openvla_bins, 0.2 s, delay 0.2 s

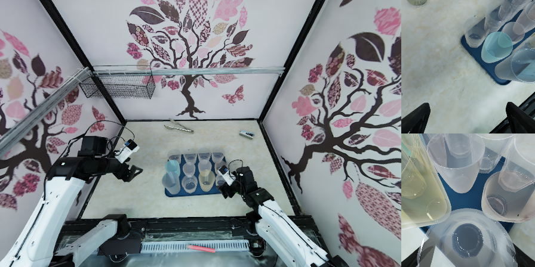R 122 263 724, -50 8 86, 71 -53 46, 82. L -306 144 608, 35 19 92, 79 46 -40, 89. Camera 800, 0 -64 -77

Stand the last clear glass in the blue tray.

128 128 128 128 128 128 166 128 128 128 128 128 128 255
